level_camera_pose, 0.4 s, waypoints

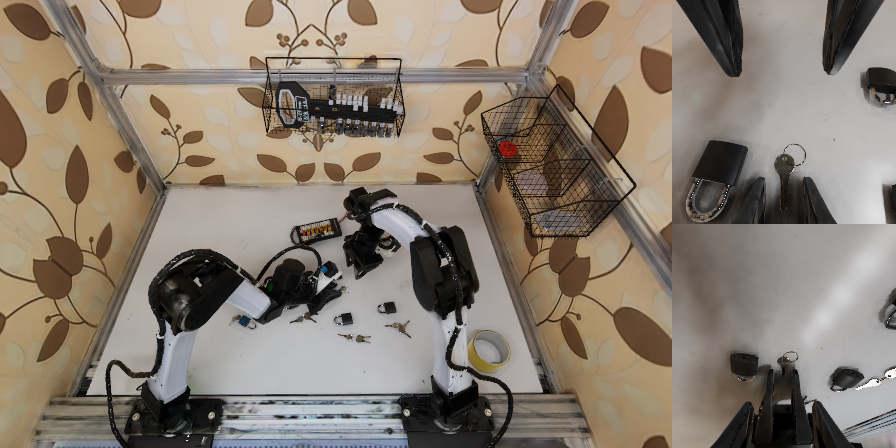R 45 812 497, -23 96 -13, 43 -2 -90, 40. L -9 879 470, 78 51 35, 41 -1 -91, 22. Camera 892, -1 78 63, 100 1 0
R511703374477596487543498410040 L498720368578551535541499409022

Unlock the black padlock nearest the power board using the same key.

R511703374477596488543499410041 L496721367577552537544499410022
